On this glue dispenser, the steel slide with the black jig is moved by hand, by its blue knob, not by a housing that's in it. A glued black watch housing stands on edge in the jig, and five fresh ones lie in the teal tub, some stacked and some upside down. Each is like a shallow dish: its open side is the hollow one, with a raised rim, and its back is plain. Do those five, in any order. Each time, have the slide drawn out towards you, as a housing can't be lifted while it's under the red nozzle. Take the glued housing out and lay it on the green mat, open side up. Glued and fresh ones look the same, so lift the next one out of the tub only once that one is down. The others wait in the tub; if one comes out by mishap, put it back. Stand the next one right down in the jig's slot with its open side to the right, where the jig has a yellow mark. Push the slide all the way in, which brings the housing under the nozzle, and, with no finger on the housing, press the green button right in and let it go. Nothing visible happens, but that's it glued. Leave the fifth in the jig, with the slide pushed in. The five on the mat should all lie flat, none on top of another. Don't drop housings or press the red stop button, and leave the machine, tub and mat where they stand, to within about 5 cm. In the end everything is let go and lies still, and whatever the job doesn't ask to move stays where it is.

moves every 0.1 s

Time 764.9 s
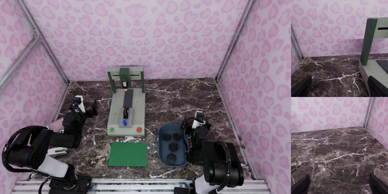C550 R563698374513525596599504486094 L411679396504502600600501496094

R490497502500493500474 L507500487496500500460
R480494504500485499474 L514501474493499500460
R479493504500485499486 L514500472493499500472
R474487506501481499500 L513503470490498500492
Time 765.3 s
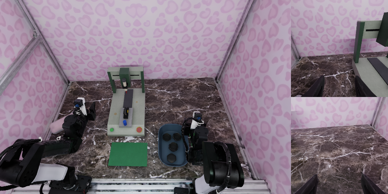C550 R559699374503527596600504496068 L417675389507504600600501493050

R472483508502478498500 L511512468486496501500
R476483508503481498500 L507516472486495501500
R473483508503479498500 L508517469485495502500
R470485507502477498500 L507522467482494502500
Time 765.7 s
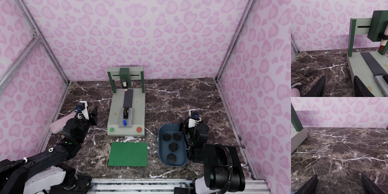C550 R552697376486528595599504514068 L423675380508513599600500492048

R475484506502480498500 L505518471485494502500
R473482506503479498500 L506513470486494502500
R471483505502477498500 L506511469485492503500
R475485505502480499500 L504505474488493502500
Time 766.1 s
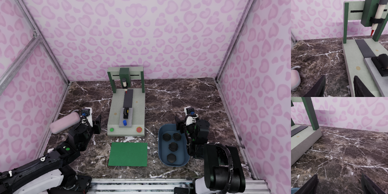C550 R545694378468527591594504533068 L430679369509527596600501491048

R473485504502479499500 L505500472490492501500
R471487503501477498500 L503503470488491502500
R474489503501480498500 L504503473490492502500
R472489503501478498500 L508502476490491502500
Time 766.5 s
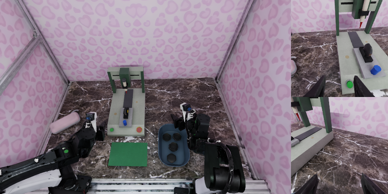C550 R538689380452526584587502549068 L436679359509536593600500490048

R469493501500476499500 L511505479489490502500
R473495501499479499500 L510504483490491502500
R469494501500478499500 L515504488491492501500
R466493500500476499500 L517504491491491500500
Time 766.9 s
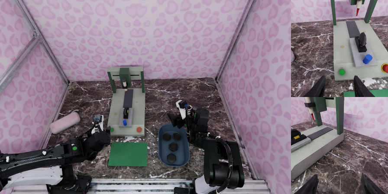C550 R531688382438527574577502564068 L443682354505548587600502494048

R470494499500479500500 L517501495493492500500
R468495499500477500500 L523502497493494499500
R465497498500476501500 L525503499492494499500
R468497499500478501500 L524502499493496499500
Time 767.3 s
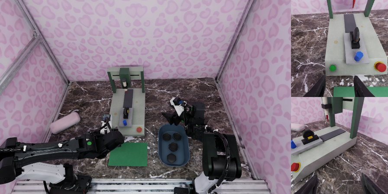C550 R523687383425527560563502578068 L453684354500556583600503498048

R466498499500478502500 L529505498492497499500
R464499498500476502500 L531507497490498500500
R468499498501479502500 L528506498491498500500
R464501498501477504500 L516503498494499500500
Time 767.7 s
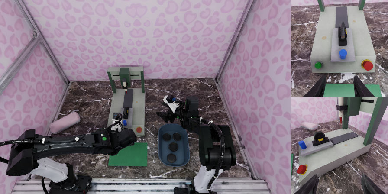C550 R513687385414526545547502588068 L463686354499563578600501500048

R459503498501476505500 L502500497497499500500
R466503499501480505500 L497499497
R464504498501480505500 L498498498
R467503497502481506500 L498497498
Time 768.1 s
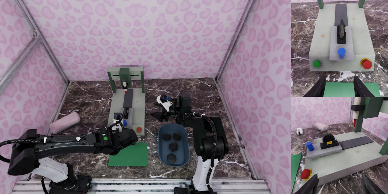C550 R503689386407523529530504595068 L463687354499564577600501500048

R466503500502480506500 L498497499
R475502497502485505500 L499497499
R479500496502487505500 L500496500
R482499496501488505500 L500497500
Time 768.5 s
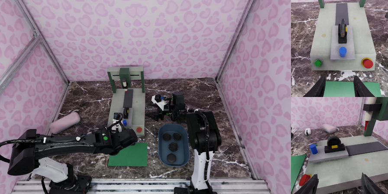C550 R495692387403519517518504598068 L463687353498565576600502500048

R481499499502488505500 L500498500
R482500499502489504500
R484500497502490503500
R486499497502491503500
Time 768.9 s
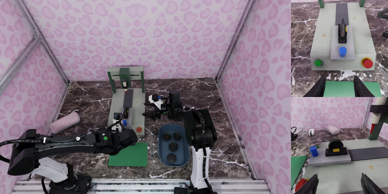C550 R491692388402516510510503599068 L463687353498565576600502500048

R487500497501491503500
R487502497500491503500
R488503497499492503500
R491502496499493502500
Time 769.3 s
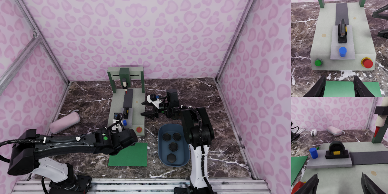C550 R488693388401515505506502600068 L463687353498565576600502500048

R494501495499495502500
R495499496499496502500
R496499496499496502500
R496500496499496502500
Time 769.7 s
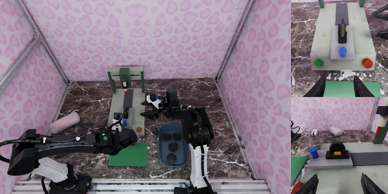C550 R488693388401514504504501600068 L463687353499565576600502500048

R496500496499496502500
R496500497499497501500
R497499498
R499499499
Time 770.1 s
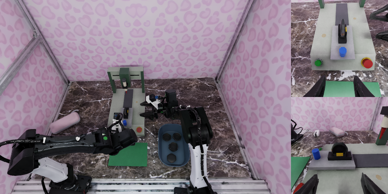C550 R487693387401513501502502600068 L463686353499565576600502500048

hold
hold
hold
hold
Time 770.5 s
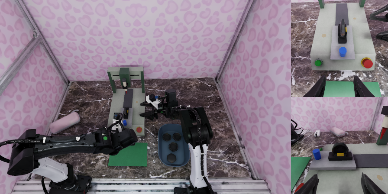C550 R487693387401513501501503600068 L463686353499565576600502500048

hold
hold
hold
R494500501501500501500 L502503515
R488500501501500502500 L504506529
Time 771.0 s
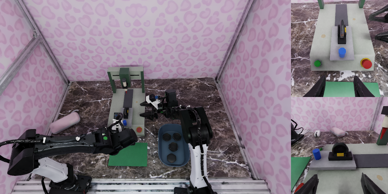C550 R486693387401512501501502600068 L463686355499564577600501501048

R484501501 L506510539
R485501501500500502500 L508513533498502502500
R485501502499501503500 L512519524497504502500
R485501504499502503500 L513521518497505501500
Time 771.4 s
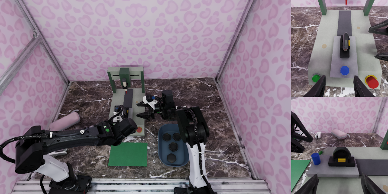C550 R481693387400510498498502600068 L463688365496562578600502504048

R485501504499503503500 L511522516497505500500
R486501503500503502500 L509522514497504500500
R488500504500503502500 L506523508497504501500
R490500504500504502500 L505525502496504502500
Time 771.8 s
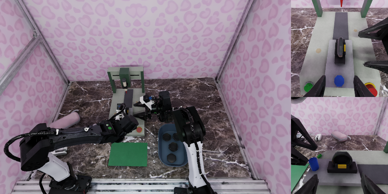C550 R477693386400507497498502600068 L465690370498561579600500503048

R490501505499504501500 L502527499495504502500
R490501505500504501500 L500528498495503503500
R490500505500503501500 L499528498495503503500
R490500505500503502500 L499528497495503503500
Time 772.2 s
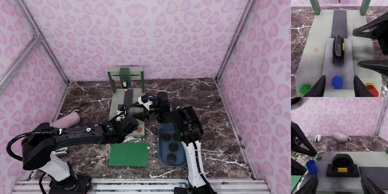C550 R474694386400506497498503600068 L466692370499561579600500502048

R493499506500504502500 L499525497495503503500
R495498505500504501500 L499522497495502502500
R498497505501504501500 L499520498496502502500
R499497505501503500500 L499520497496502503500
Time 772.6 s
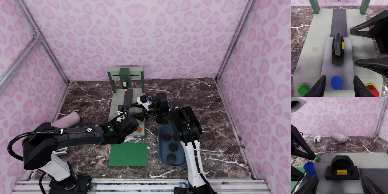C550 R473694387400505498498503600068 L466693370499561579600499502048

R499498505501503500500 L498520497495502503500
R499498505500503500500 L497520497495502503500
R499498504 L498517497496502503500
R499498503 L499510498497502502500
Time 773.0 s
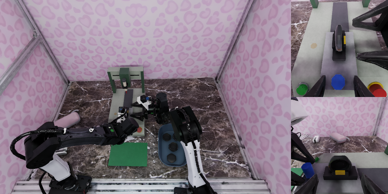C550 R473694387400505500500503600068 L465698369498564577600502501048

R499498501 L501504499
hold
hold
hold
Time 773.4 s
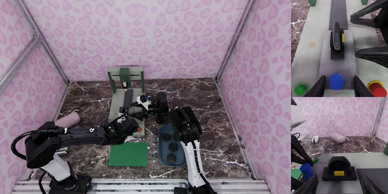C550 R472694388400505501501503600068 L466698369499565576600502499048

hold
R495500500 L498500500500499500465
R489501500 L496500500500499500465
R485502500 L497499500500499500482
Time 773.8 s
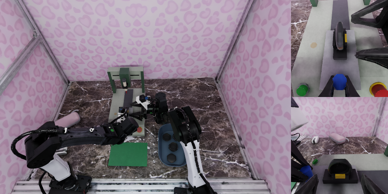C550 R470693388400505500500502600068 L465698370498564576600502500019

R485505500 L500499498500500499495
R489508501 L500499498500501499495
R495508502 L500499498500501499495
R496506503 L500499498500501500505
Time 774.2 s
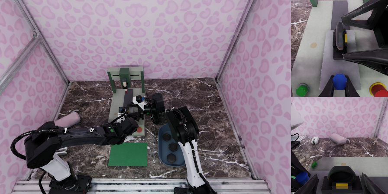C550 R467694387400505500500502600068 L465698370499564577600502500019

R494505503 L500499498
R492505502 L500500498
R491506501 L500499498
R494507500
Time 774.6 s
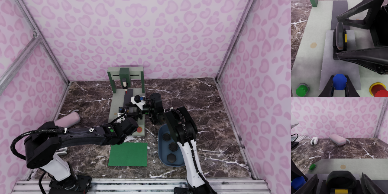C550 R464694387400505500500502600068 L465698370499564577600502500019

R498506501
R500506502
R501505502
R501505502
R501505501
R501505501
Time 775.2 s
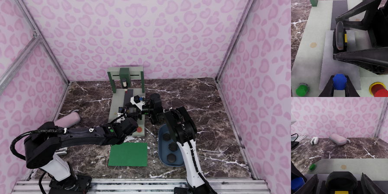C550 R464695387400505500500502600068 L465698370499564577600501500019

R501503501
hold
hold
hold
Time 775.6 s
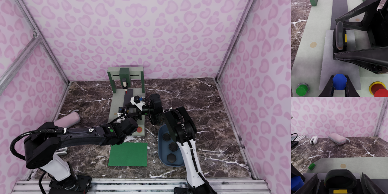C550 R464695388400505500500503600068 L465698369499565576600501500019

hold
R501499501501501500470 L499500500500500501521
R500499501500501500470 L499500500500500501521
R500500500500500500484 L500499501501499499513
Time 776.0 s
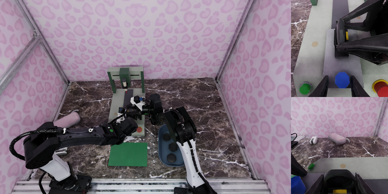C550 R464695388400505501501503600047 L464699369498565576600505499038

R500500500500500500492 L503498503501498497500
R500499500500500500492 L503498503502498496500
R500499499500500500492 L503498503502498496500
R499491501 L503498503502498496500
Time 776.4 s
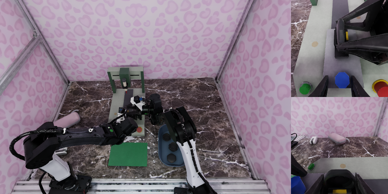C550 R464695388400505501501503600047 L464699369498565576600504499038

R499483502 L503498502501498497500
R499473503 L502499502
R499464502
R500455501 L500490498501502500500
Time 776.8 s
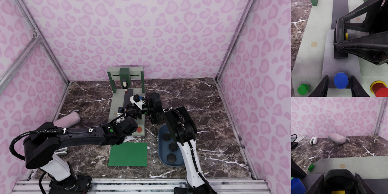C550 R464694388400507501501506600047 L464698369499565576600502500038

R500446501503500501490 L499481493501505500500
R509447503504502499490 L497475491501511500500
R519453504503504497490 L495474489501516500500
R529469493501504490490 L494487490500521502500
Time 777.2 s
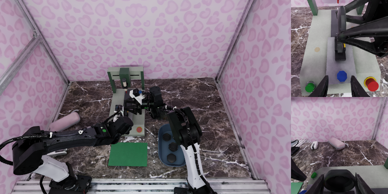C550 R465682389400508502502504600047 L463690367507562578600498492038

R538482484501504485490 L496498492499524503500
R534492479500503484490 L499503496499522503500
R532504467499500482490 L503502498500524501500
R530514460497499479490 L507500498501525499500
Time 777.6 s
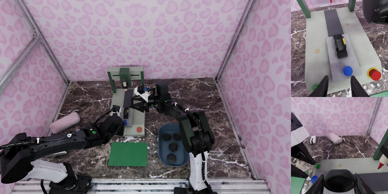C550 R475676386403521507507500600047 L460690367520562576597499476038

R528518459496498480490 L507499498501524498500
R531515457496498479490 L508497497502525498500
R533512455497498479490 L509497496503527498500
R532511457497498480490 L508497496503525498500
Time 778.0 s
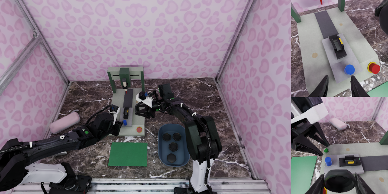C550 R483680377409540506507501600047 L458690367534562571591498459038

R533510454497498479490 L508497495503526497500
R534511453497498478490 L509496495503528497500
R531511456496498481490 L508496494503526497500
R528513455496498479490 L510495493504529496500
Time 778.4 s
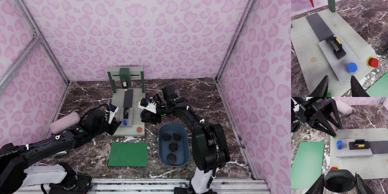C550 R492682367418557505507500600047 L456690368547560565582497443038

R527516455495499476490 L510495492504532495500
R523520454495500473490 L510496493504534495500
R519521455494500472490 L511496492505536495500
R512523457494501471490 L515498490505538495500
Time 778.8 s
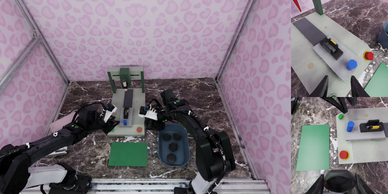C550 R497686358435576505507500600047 L455691369562558552567495426038

R511525461494503471490 L517496491505538494500
R510526464493505470490 L519490493506539493500
R509526467493506470490 L519488493507538492500
R508525470494507471490 L517491492506538492500
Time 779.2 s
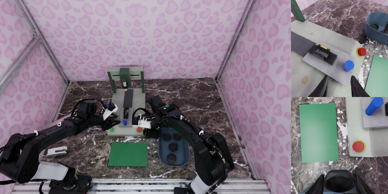C550 R497693349458591503508501600047 L457691371576555534543496410038

R507526472494508470490 L515494490505538492500
R507528475494509470490 L514496489504537492500
R506527476494509470490 L513495488503537491500
R502528481495509472490 L510495485502528492500
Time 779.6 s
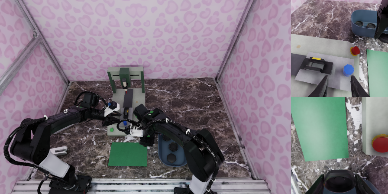C550 R495702342485599501513502599047 L460692373585552512514500401038

R498527485496508474490 L507494484500519493500
R501520489497507480490 L504494482499512493500
R501516493498505487490 L504494487498508494500
R501511497498504492490 L504493490498506494500
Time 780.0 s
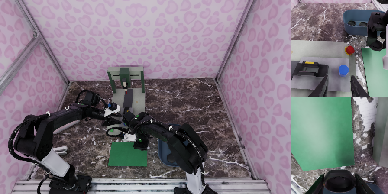C550 R492710341502600500519500598047 L460692371586551504505501400038

R497509499498502495490 L504493492498505494500
R496509498498501496490 L503494494498504495500
R498509495498500497490 L503495497498503496500
R500508494 L502497499499502497500
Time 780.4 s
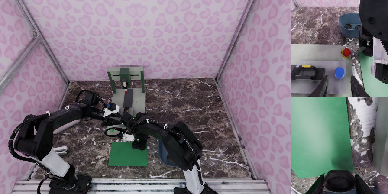C550 R490713343503600500521499598047 L461690369588547501501499400038

R501508494
R502507493498499498490
R504509491497499497490
R505510490497499497490
